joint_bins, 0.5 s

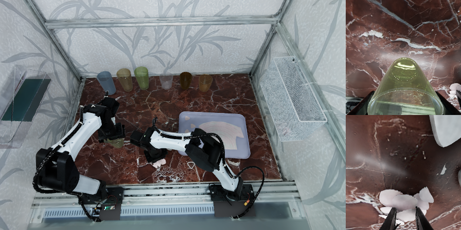R joints 64 123 91 -62 0 40, 170 42 23, -4 -6 -100, 40 -92 4, 26. L joints -14 85 66 -71 0 -27, 241 243 122, -1 0 -100, 22 -98 0, 72. Camera -132 -36 963, 51 0 -86, -2 -100 -1

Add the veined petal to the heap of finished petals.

129 130 125 132 129 128 42 128 128 128 128 128 128 139
